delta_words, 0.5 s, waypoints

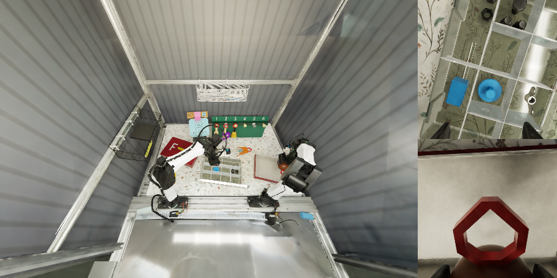R 526 788 373, 0 100 4, 96 1 -28, 66. L 42 741 382, 34 94 3, 14 -1 -99, 62. Camera 897, -1 79 61, 100 2 0

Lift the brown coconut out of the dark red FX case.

R left 61 up 56 away 14 tipaway 15 cw 4 tipleft 4 close 41 L right 24 up 26 tipnear 2 ccw 11 tipright 14 open 1
